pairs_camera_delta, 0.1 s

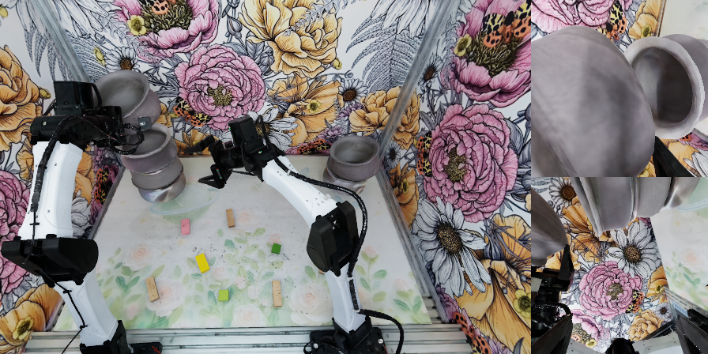R -197 -32 754, -93 16 32, 30 85 43, 93. L -409 -146 761, 1 -22 98, 9 97 22, 55. Camera 862, 0 -66 -75

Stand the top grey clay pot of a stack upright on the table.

R: position x=+0 y=+0 z=+0 rotation rx=+0.0 ry=+0.1 rz=+0.0 | L: position x=-1 y=-10 z=+8 rotation rx=+2.0 ry=+0.0 rz=+0.0 grip=-4
